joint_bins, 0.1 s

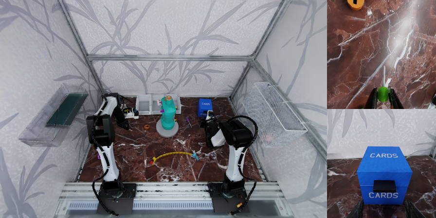R joints 10 121 36 77 17 2, 469 -272 81, 98 -11 -15, -11 -99 0, 51. L joints 6 122 105 -87 15 73, 353 298 107, -23 -28 -93, -87 -37 32, 12. Camera -120 57 887, 63 -1 -77, 0 -100 1

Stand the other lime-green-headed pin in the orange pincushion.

128 128 128 128 128 128 148 129 124 124 129 114 128 15
